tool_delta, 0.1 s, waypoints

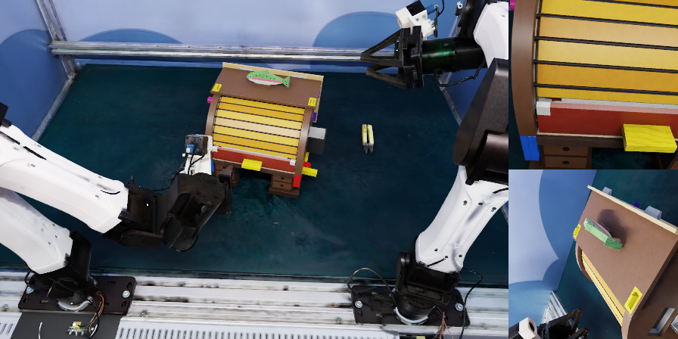R 220 390 625, -88 34 33, 44 84 31, 47. L -75 550 501, 25 24 94, 97 -8 -24, 54. Camera 686, 0 74 68, 100 0 0

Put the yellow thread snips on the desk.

R503546513477490505501 L527454496497494507499
